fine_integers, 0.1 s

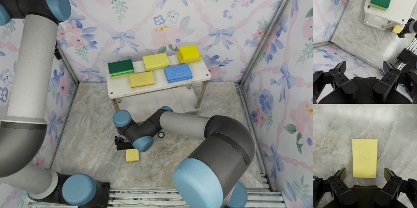R 252 141 70, 1 0 -100, -12 99 0, 85. L 462 405 527, 0 0 -100, -85 -52 0, 85. Camera -147 -28 1034, 57 3 -82, 3 -100 -2
25212,14071,7037,-1933,31289,27,8455,46169,40548,52728,27358,-15367,-6,8474

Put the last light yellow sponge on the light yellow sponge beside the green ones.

25069,13961,6743,-1969,31309,-5,8477,46180,40547,52718,27368,-15377,-2,8463
